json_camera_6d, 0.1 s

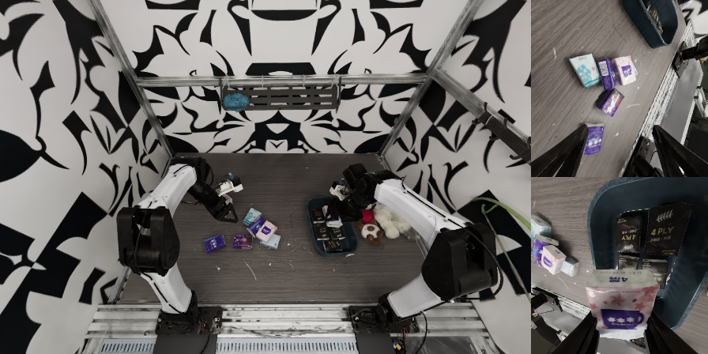R 247 154 747, -33 59 73, 94 16 30, 43. L -125 135 724, 59 64 49, 49 19 -85, 80. Camera 801, 0 -63 -78
{"right": {"position": [0.247, 0.154, 0.747], "rotation": [-0.058, -0.789, 0.611, 0.941, 0.162, 0.298], "gripper": 0.043}, "left": {"position": [-0.125, 0.135, 0.724], "rotation": [0.642, -0.740, 0.200, 0.490, 0.195, -0.850], "gripper": 0.080}}

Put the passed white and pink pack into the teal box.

{"right": {"position": [0.284, 0.173, 0.755], "rotation": [-0.049, -0.781, 0.623, 0.996, 0.012, 0.093], "gripper": 0.032}, "left": {"position": [-0.154, 0.166, 0.721], "rotation": [0.774, -0.599, 0.208, 0.483, 0.344, -0.805], "gripper": 0.081}}
